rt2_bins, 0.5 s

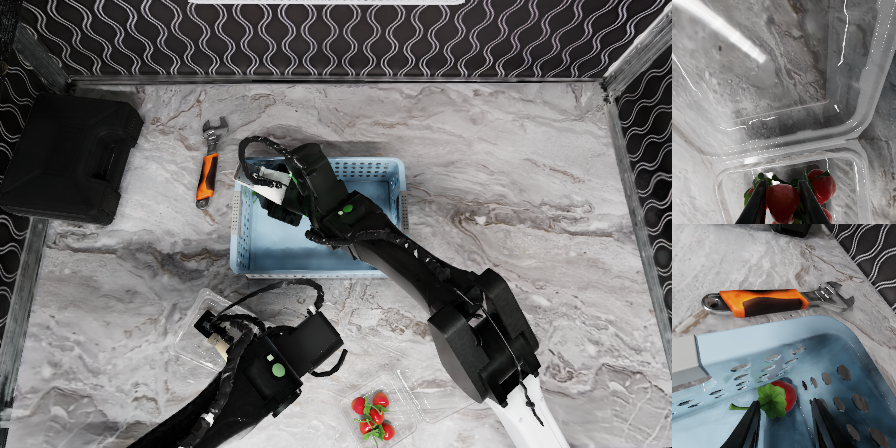R 503 142 35, 45 68 -59, 89 -36 27, 38. L 195 138 38, 16 22 -96, 80 -60 -1, 21. Camera 179 29 772, 32 -2 -95, -1 -100 2

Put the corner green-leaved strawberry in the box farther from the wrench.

0 131 132 120 128 128 128 154 128 128 119 128 128 128 212
